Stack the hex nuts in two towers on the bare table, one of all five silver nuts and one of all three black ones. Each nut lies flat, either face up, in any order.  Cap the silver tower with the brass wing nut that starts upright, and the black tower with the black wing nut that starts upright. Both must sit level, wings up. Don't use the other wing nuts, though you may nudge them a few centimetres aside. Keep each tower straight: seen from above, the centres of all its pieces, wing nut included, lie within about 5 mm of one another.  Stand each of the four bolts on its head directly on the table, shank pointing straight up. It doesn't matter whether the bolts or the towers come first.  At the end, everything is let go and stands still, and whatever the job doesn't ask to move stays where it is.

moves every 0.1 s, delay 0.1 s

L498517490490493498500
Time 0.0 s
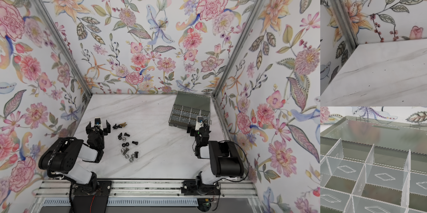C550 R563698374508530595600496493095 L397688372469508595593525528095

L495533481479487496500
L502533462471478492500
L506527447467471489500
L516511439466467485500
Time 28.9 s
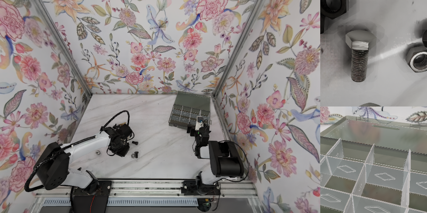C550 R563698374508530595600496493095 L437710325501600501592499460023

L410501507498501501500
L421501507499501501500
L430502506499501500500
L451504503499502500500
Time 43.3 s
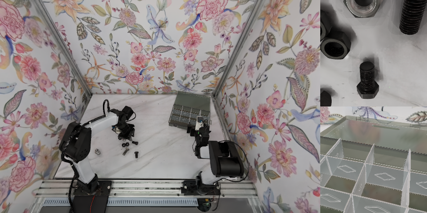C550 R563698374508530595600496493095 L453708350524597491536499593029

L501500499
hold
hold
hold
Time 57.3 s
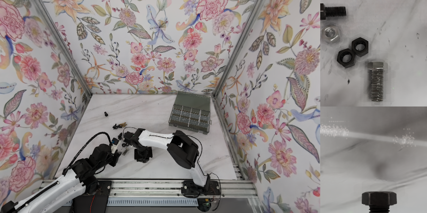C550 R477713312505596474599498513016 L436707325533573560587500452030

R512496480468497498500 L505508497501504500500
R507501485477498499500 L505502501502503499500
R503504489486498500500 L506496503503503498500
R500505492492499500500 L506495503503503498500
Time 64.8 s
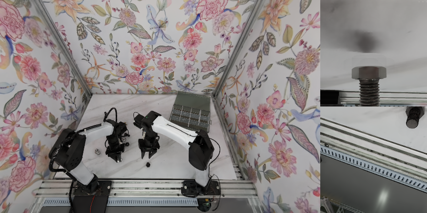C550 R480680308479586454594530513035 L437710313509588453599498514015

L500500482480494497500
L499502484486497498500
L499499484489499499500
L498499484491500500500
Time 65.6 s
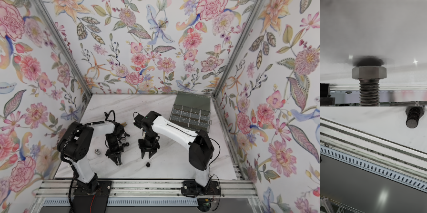C550 R480680308479586454594530513035 L437713309519576437597497525015

L496499489494501502500
L496499489494501502500
L496499490494502502500
L496498493496502502500
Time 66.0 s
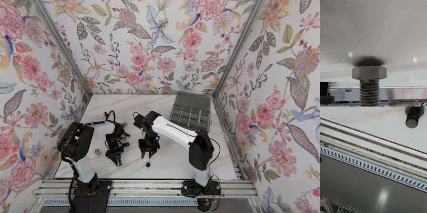C550 R480681308479586453594530513035 L437713308519574436597498526015

L497498496497501501500
L497498498
L498498498
L498498498
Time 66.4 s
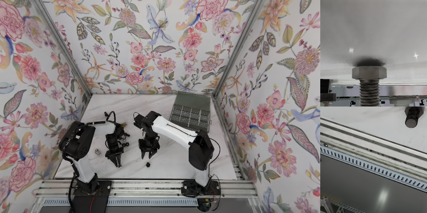C550 R480681308479586453595530513035 L437713307519572433597498525015

R506502503505503497500 L499499499500500501521
R513504506509506494500 L500501500500500500521
R530503508518511489500 L501496501500499499514
R542498510527514486500 L503490502
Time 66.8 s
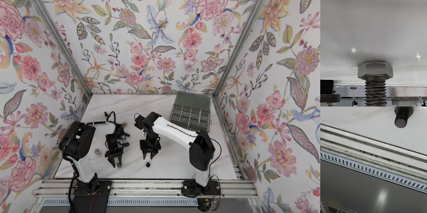C550 R484683308483588456596525511035 L436713306517572433597500524035

R553495508533515484500 L501477500500500499500
R557494508536515482500 L498465498499502500500
R547497506530512485500 L498460507504512500500
R536499506524509487500 L498460515510522500500
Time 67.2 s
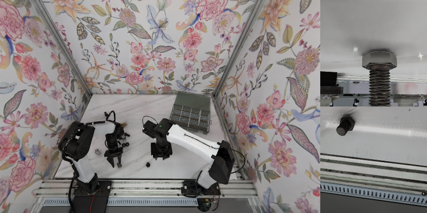C550 R499681306491597479599510505035 L435711306515572432597501523036

R520501507515506492500 L501471528516537499500
R509501505509503495500 L502481535520548498500
R503500505506502498500 L504488542523556495500
R500499503504501499500 L505494545523560493500
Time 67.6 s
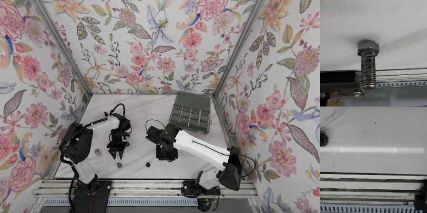C550 R507681306500600495600500500035 L437703316493583445599498485036

R500499502504500499500 L507496548522562489500
R499499502504500500500 L512497552522563485500
R500499502504500500500 L516496554521564480500
R500499503503501500500 L520493556521565476500
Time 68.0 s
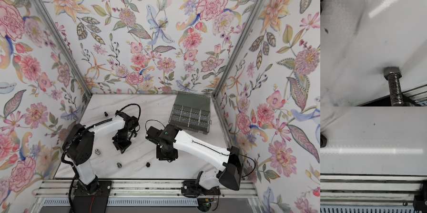C550 R508681307501600496600499500035 L438705327476593471572497431036

R499498503 L521493553519561473500
R498499503 L520495549516558473500
R498499502 L515503540512544478500
R498499501 L514508533509532482500
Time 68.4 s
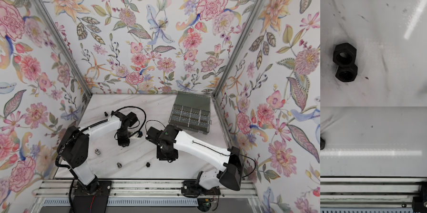C550 R508681307502600498600498499035 L441706338485599492527496404036

R498499501 L514510521506519486500
R498499501 L513510514505509489500
R498499501 L512509508503504491500
L511506505502502493500
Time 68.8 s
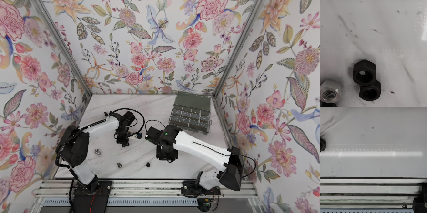C550 R508681307501600498600499499035 L440711344493600498503498400036

L511502506502500493500
L511498507502500493500
L511497506502500493500
L510497506502500493500
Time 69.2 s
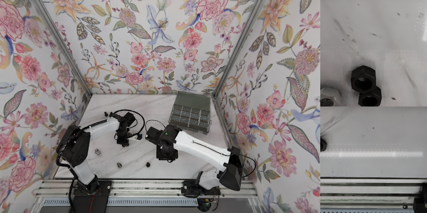C550 R508681307501600499600499499035 L441712344494600498502498400036

L510497506502499494500
L510497505501499494500
L508497505501499494500
L506497504501499496500
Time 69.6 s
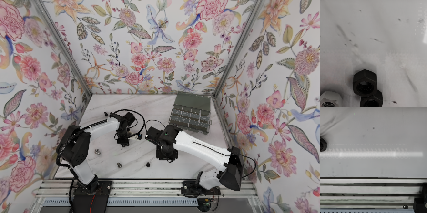C550 R508681307501600499600499499035 L442713344496600498501498400036

L505497504501500497500
L503497503
L502497503
L501497503
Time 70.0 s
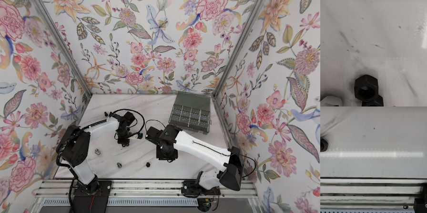C550 R507681307501600499600499499035 L443713345499600498502498400036

L501497503
L500498502
hold
hold
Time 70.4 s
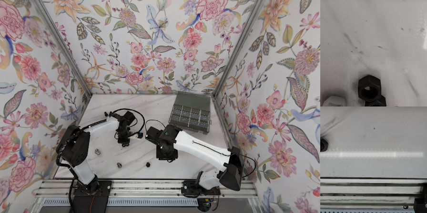C550 R507681307501600499600499499035 L443712345500600499502499400036

hold
L500507502502500500500
L501515505
L500522503
L497529499
L495528495
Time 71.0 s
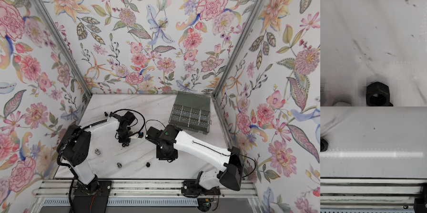C550 R507681307501600499600499499035 L444714347501600501502501400036

L495524495
L496517496499500502500
L496514496
L496512495498499502500
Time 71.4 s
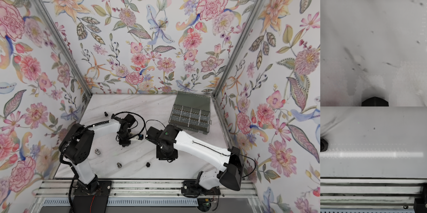C550 R507681307501600499600499499035 L444719346501600501501501400036

L495510494498500502500
L495510494497500502500
L495509493497499502500
L495509493497499502500
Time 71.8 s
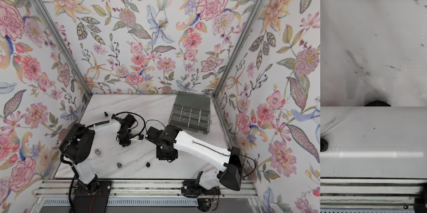C550 R507681307501600499600499499035 L444720347501600501501501400036

L495509493497499502500
L495509493497499502500
L496506495
L499501499
hold
